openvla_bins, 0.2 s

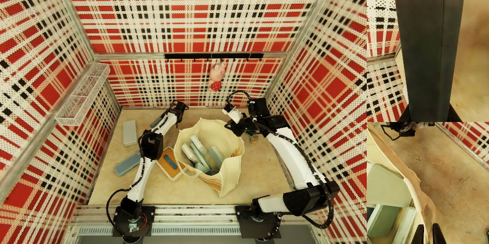R 224 17 752, -47 7 88, 66 -63 41, 9. L -142 -27 1059, -59 -2 81, 50 77 38, 26. Camera 886, -1 -63 -77

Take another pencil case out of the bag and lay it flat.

128 128 128 128 128 128 0 126 130 135 127 126 131 0
